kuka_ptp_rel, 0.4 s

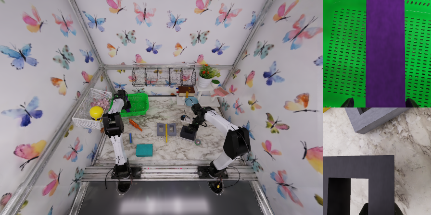R joints 18 96 76 -66 -15 -44, 284 -170 123, -2 28 -96, 88 -46 -15, 20. L joints 9 129 111 -46 -4 -7, 533 396 103, 44 14 -89, 28 -96 -1, 56. Camera -124 59 888, 64 0 -77, 0 -100 0

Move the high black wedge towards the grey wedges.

R: PTP_REL {A1 3.24, A2 -6.20, A3 -8.31, A4 2.64, A5 -6.08, A6 -17.09}
R: GRIP(0.0)
L: GRIP(56.6)
